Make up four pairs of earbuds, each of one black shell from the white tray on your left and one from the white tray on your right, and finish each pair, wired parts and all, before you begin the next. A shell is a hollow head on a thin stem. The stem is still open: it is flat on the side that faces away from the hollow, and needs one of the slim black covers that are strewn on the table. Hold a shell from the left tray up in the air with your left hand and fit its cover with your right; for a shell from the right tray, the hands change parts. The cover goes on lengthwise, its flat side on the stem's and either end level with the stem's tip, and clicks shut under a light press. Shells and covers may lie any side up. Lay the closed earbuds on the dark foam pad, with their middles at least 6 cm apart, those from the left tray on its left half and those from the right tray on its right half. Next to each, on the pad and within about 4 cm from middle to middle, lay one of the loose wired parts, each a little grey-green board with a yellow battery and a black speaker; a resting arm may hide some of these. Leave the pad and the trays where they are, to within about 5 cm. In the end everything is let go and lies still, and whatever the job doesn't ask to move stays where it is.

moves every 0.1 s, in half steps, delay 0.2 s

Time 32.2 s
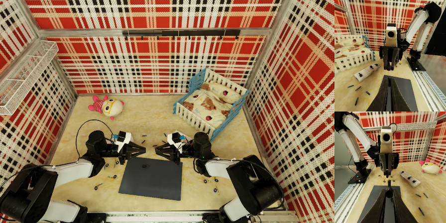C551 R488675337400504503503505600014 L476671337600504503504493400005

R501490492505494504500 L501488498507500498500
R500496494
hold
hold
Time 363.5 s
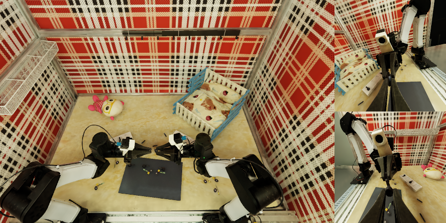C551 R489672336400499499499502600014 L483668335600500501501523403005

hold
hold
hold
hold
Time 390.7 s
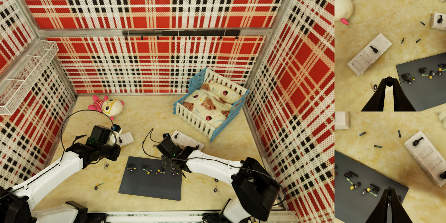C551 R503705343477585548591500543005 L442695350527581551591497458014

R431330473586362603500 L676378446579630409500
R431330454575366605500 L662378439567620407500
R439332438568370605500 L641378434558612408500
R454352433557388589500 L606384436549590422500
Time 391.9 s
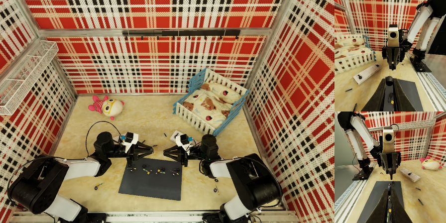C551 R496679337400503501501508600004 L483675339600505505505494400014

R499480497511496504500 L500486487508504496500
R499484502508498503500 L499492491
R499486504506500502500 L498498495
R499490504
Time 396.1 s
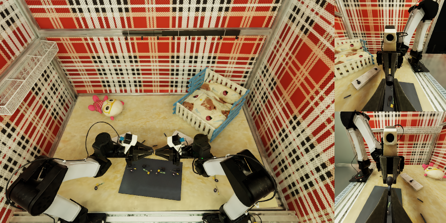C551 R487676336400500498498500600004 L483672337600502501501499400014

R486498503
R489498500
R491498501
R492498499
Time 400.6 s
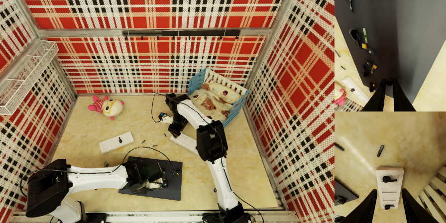C551 R514711382501600499551500586049 L473715320501595532489532406014

hold
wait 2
R497502503 L502502501
R494502504502502501500 L504506501
R494504506 L502510501
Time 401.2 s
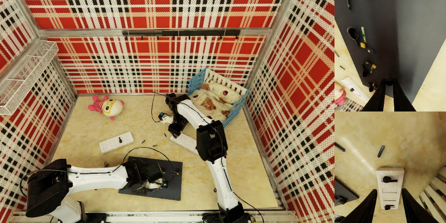C551 R514711382501600499551501586049 L472715320501595532489532406014

R492508506 L504514501
R492516506 L504512501
R494522504 L506508502
R495526502 L506504502501500498514
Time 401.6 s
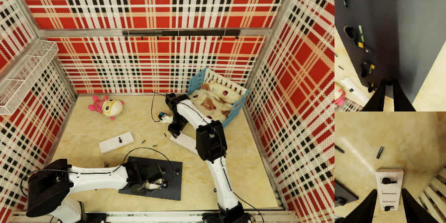C551 R513712383501600499551501586049 L472717320500595532489532406014

R496532501 L506502502501500498513
R499534497 L506500502501500498508
R499530497 L506496502
R499522497 L504472501
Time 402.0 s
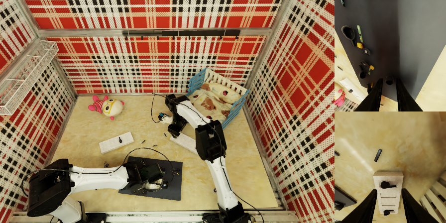C551 R513714384500600500552500586049 L472717320501595532489532406026

R498518495 L504450501
R498514495 L497430503499494497500
R498512493 L491414507499490496500
R500512494 L455424514493466495500
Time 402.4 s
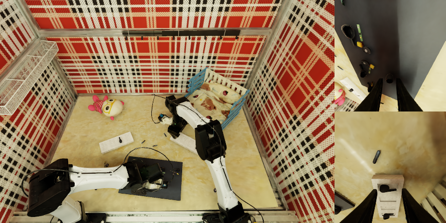C551 R513716384500600500552500586049 L472715320499595531489531406026

R500512494 L416442521488442498500
R499508496 L366456531478408496500
L338458531471388492500
L319454531469370485500
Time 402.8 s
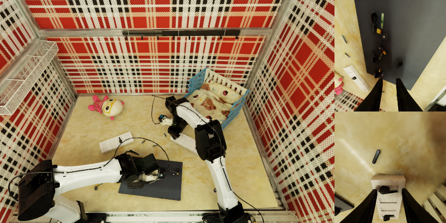C551 R513717383500600499552500586049 L465706324495595529506530405026

L313452524469364478500
L333456516473374475500
L355456514479386471500
L403460510486414474500
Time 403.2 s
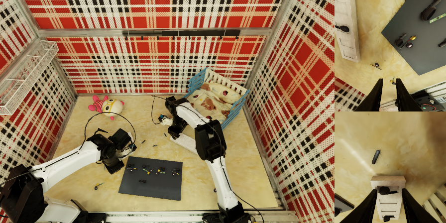C551 R513717384500600500552500585049 L434701333487599511569517429026

L436466507492436476500
L477478498493466483500
L498486495495484485500
L507488492495492490500
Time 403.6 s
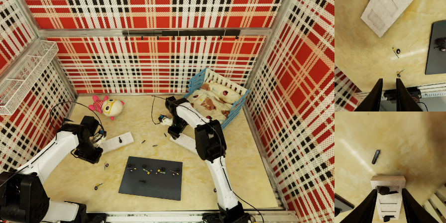C551 R513717384500600500552500585049 L414697337494600501595506469026

L508488496496494492500
L507488498498496493500
L506488500500496494500
L504488499
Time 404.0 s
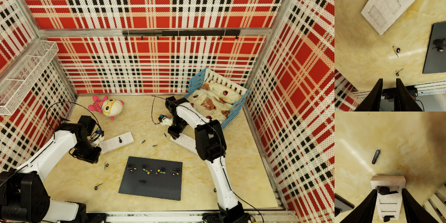C551 R513717384500600500552500585049 L414697336497600499596503472026

L503492499
L501494498
hold
hold
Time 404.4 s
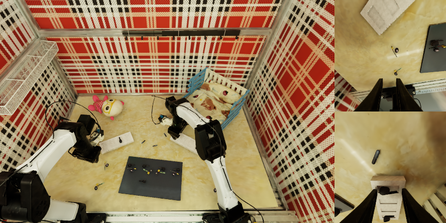C551 R513717384500600500552500585049 L414696336499600499597501474026

hold
hold
hold
hold
hold
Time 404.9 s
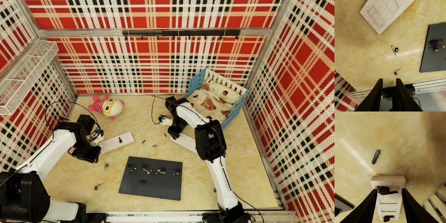C551 R513717384500600500552500585049 L414696336499600498597500474026

hold
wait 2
R501500498498500499495
R501502498498500499495
R500502500500500500492
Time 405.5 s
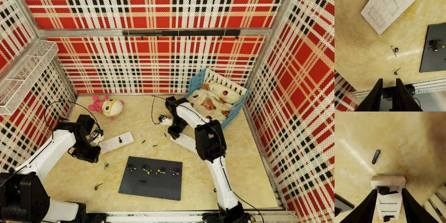C551 R513717384500600500552500585049 L414695336499600499597500474026

R499502502500500500492
R499502502500500500492
R499502502500500500492
R499490502500500500492
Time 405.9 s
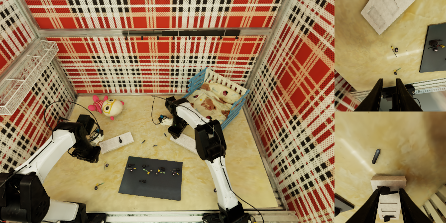C551 R513718383500600499552501585038 L414695336499600499597500474026

R499478502500500500492
R499454502502500501495
R499432502504500501495
R510436484510498514506
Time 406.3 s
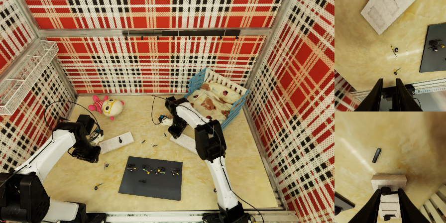C551 R513717383501600498552501585035 L414695336499600499597500474026

R521446465518496528500
R538454429535490557500
R543446428559486585500
R546444425578484615500
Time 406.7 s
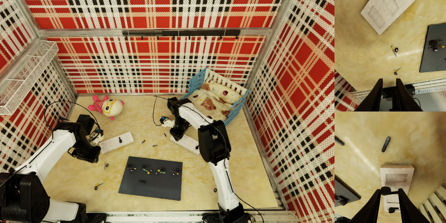C551 R517714375496600496552506585035 L414695336499600499597500474026

R535438438594480634500
R519444452596476630500
R510446459593472620500
R495454483584472592500
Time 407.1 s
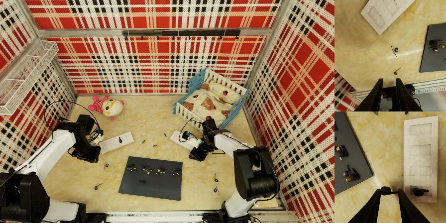C551 R533715350451586516552515584035 L414695336499600499597500474026

R491466490573472569500
R485480505558476540500
R487492512545482523500
R490490516536488511500
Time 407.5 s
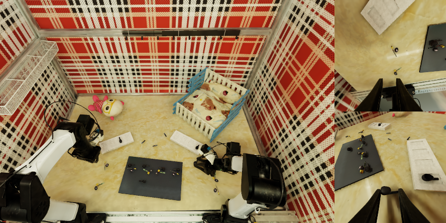C551 R536717343419550531543514589035 L414695336499600499597500474026

R495490515529492508500
R496486511523494506500
R497486508518496504500
R499484504516496504500
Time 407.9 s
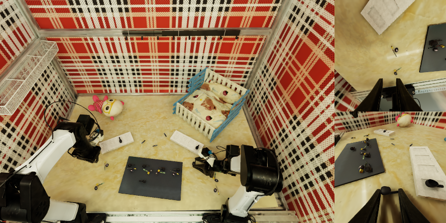C551 R534718343415542532538507592035 L414695336499600499597500474026

R499484504514498503500
R499484502511498504500
R499486502511498504500
R499486504509498503500
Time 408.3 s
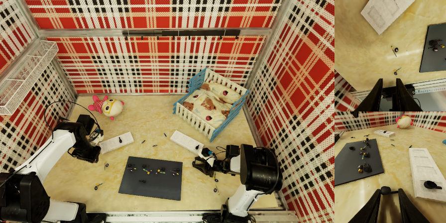C551 R534718344415541532537505593035 L414695336499600499597500474026

R499488504508498501500
R499492502
R500494500
hold
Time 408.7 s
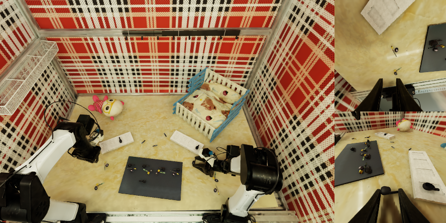C551 R534717344414538533537502593035 L414695336499600499597500474026

hold
hold
hold
R500506500
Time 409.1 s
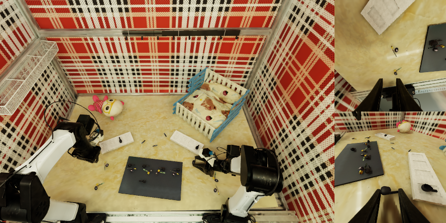C551 R534716344414538534536500593035 L414695336499600499597500474026

R500510500
R500520500
R500528500
R501528498
R500518500
R501510503
R501508503
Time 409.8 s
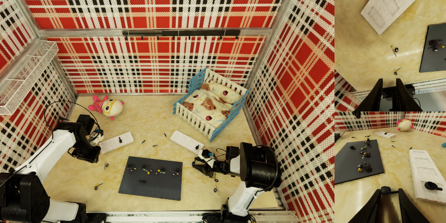C551 R534719344414538533536501593035 L414695336499600499597500474026

R500508500497500501516
R500510500497500501516
R500508500497500501510
hold
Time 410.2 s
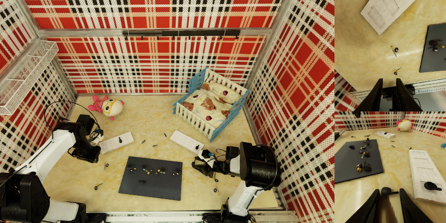C551 R534719344414538533536500593045 L414695336499600499597500474026

hold
hold
R501496503
R499496502
